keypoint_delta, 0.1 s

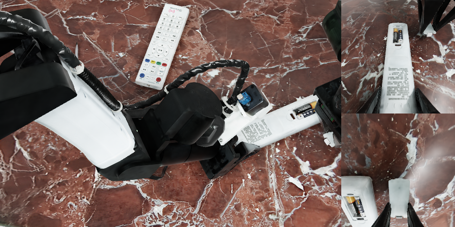R 260 665 338, 3 100 -1, 42 -2 -91, 24. L 118 682 344, 75 56 35, 42 1 -91, 49. Camera 700, 0 87 49, 100 0 0

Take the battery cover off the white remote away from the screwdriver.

R505506501502499500497501508 L500500500482499539518500461
